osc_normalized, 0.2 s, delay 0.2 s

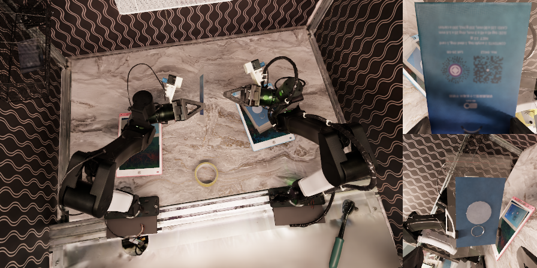R 324 -66 234, 14 99 5, 44 -2 -90, 91. L 301 32 208, 17 -98 -9, -40 -15 90, 75. Camera -25 36 918, 31 -1 -95, -7 -100 -2

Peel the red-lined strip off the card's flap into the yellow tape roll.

[-0.003, -0.031, -0.055, -0.171, -0.049, -0.126, -0.88, 0.022, 0.045, -0.110, 0.236, -0.014, -0.018, -0.34]
